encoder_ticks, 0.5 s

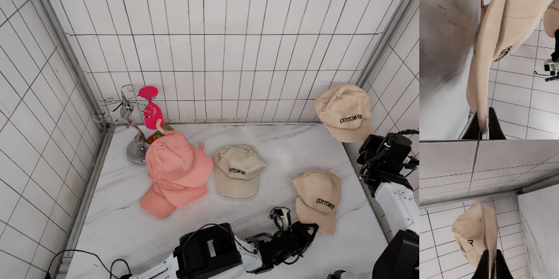R joints -23 82 58 4 0 93, 423 -480 266, 87 -36 -34, -29 18 -94, 7. L joints -76 139 78 52 -16 -100, 198 -289 79, 49 -86 -15, 19 -7 98, 5. Camera -96 61 903, 64 0 -77, -1 -100 0
1789,2978,2712,2098,2051,3107,7,1184,3629,2934,2644,1865,914,5

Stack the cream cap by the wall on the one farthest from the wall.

1789,2978,2712,2098,2051,3107,0,1158,3638,2945,2612,1823,890,0
